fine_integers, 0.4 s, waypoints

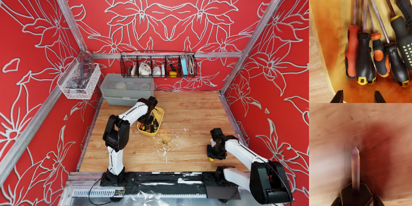R 138 -296 13, 0 -1 -100, -25 -97 1, 33. L 345 159 95, 11 15 -98, -36 -91 -18, 36. Camera -124 78 890, 64 1 -77, 0 -100 -1
13781,-29647,1326,31104,-3994,-29,3323,34533,15868,9504,-29174,5644,-1148,3619

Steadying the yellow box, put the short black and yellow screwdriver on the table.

14215,-29616,1525,31065,-3961,294,0,34541,15866,9512,-29173,5644,-1152,3574
